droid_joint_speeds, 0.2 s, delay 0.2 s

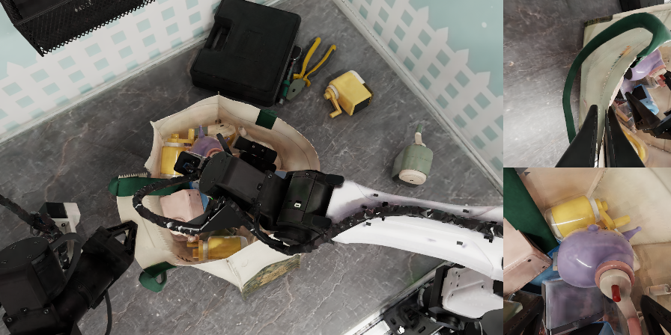R joints 38 96 71 -28 21 -8, 379 -87 158, 66 6 -75, 49 -79 37, 94. L joints -20 87 62 -17 26 -42, 371 95 187, 48 -62 -62, -1 -71 71, 5. Camera 160 1 820, 29 -18 -94, -53 -85 0

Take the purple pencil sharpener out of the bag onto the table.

[0.00, 0.00, 0.01, -0.01, -0.01, 0.01, 0.00, 0.00, 0.00, 0.00, 0.00, 0.00, 0.00, 1.00]
